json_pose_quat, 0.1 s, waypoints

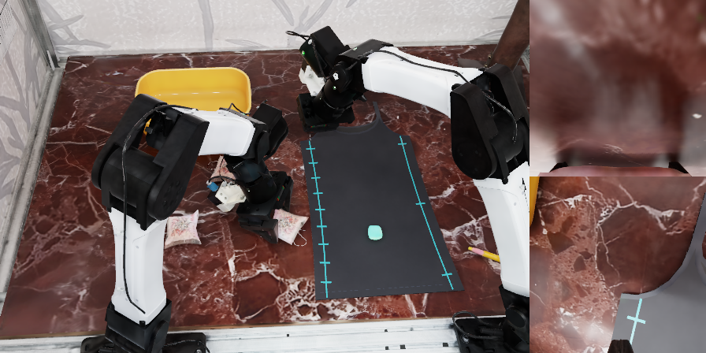R 428 -4 68, 27 25 -93, 25 -95 -19, 1. L 240 74 15, -15 -34 -93, 92 -40 -1, 63. Camera -315 130 883, 61 -3 -79, -5 -100 0
{"right": {"position": [0.428, -0.004, 0.068], "rotation": [0.113, -0.976, -0.109, -0.153], "gripper": 0.001}, "left": {"position": [0.240, 0.074, 0.015], "rotation": [0.101, 0.820, 0.540, -0.161], "gripper": 0.063}}

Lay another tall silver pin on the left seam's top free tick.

{"right": {"position": [0.436, -0.010, 0.049], "rotation": [0.088, -0.990, -0.074, -0.086], "gripper": 0.000}, "left": {"position": [0.241, 0.074, 0.014], "rotation": [0.103, 0.819, 0.542, -0.156], "gripper": 0.042}}
